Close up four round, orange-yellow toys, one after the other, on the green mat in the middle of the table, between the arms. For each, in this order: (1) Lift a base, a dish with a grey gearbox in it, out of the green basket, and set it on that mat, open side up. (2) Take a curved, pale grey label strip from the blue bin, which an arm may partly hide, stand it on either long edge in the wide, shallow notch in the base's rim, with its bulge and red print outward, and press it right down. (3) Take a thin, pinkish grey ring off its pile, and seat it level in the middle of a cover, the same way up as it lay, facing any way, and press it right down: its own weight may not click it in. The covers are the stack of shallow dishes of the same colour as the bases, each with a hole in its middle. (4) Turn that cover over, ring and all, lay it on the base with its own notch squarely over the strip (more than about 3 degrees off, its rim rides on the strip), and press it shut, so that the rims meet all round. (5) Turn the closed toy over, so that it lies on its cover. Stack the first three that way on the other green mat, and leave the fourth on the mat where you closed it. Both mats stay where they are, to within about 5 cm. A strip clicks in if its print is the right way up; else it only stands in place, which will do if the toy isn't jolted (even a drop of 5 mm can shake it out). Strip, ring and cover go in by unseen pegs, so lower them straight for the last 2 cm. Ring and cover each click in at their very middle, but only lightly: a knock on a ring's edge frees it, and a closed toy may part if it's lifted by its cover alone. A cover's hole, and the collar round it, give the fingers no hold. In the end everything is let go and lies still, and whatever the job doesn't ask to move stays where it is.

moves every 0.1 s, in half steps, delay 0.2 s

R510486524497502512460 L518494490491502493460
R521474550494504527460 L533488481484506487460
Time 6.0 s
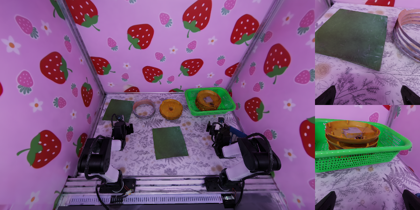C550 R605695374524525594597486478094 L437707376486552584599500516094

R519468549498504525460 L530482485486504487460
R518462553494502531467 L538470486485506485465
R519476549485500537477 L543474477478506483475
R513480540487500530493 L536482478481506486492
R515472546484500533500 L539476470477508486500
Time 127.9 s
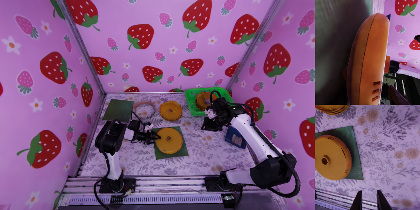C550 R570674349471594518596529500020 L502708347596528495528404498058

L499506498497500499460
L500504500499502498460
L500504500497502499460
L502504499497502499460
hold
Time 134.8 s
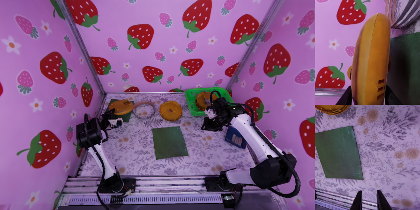C550 R570674349471594518596529500020 L418695398539505592508599491045

L466472517519484514490
L465472515519486514490
L465474515519486514490
L467474514518486512490
L470468511518486512490
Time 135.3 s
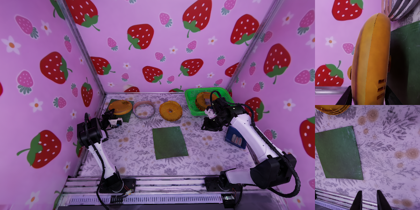C550 R570674349471594518596529500020 L416697400536506593505600492045

L473462509519488509490
L475460508519488509490
L477460508519490509490
L477460508519490509490
L479460507519490509490
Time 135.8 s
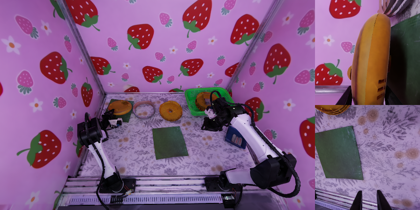C550 R570674349471594518596529500020 L415699401534507594504600492045

L481462506517490508490
L486470502513494505490
L492478501508496503490
L496484502505498502490
L500490500
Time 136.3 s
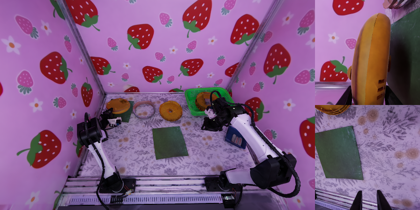C550 R570674349471594518596529500020 L412696402530502595500600498045

L502494499
L502494499
L503496501
L503496501
L502496499
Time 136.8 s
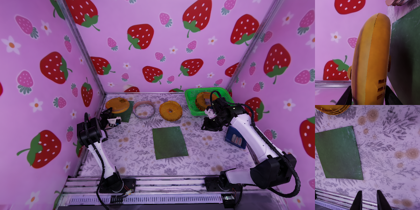C550 R570674349471594518596529500020 L412695402530501596500600499045

L502496499
L502496499
L502496499
hold
hold
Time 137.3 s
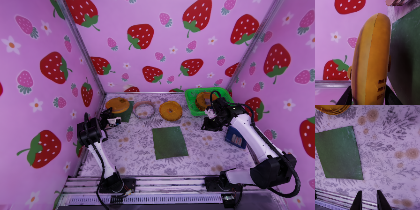C550 R570674349471594518596529500020 L412695402530501596500600499045

hold
hold
hold
hold
L502504499
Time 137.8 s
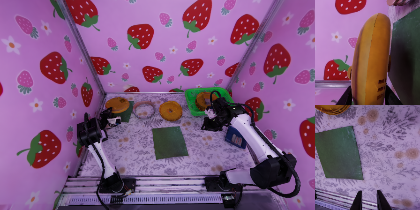C550 R570674349471594518596529500020 L412694402530500596500600500045

L502504499
hold
hold
hold
hold
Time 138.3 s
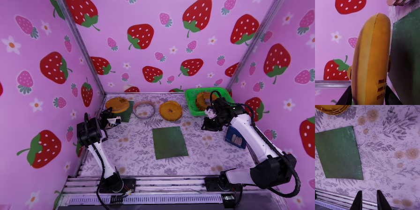C550 R570674349471594518596529500020 L412694402530501596500600499045

hold
hold
hold
hold
hold
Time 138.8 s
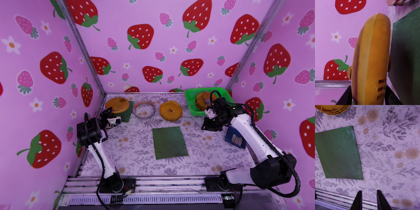C550 R570674349471594518596529500020 L412694402530501596500600499045

hold
hold
hold
hold
hold
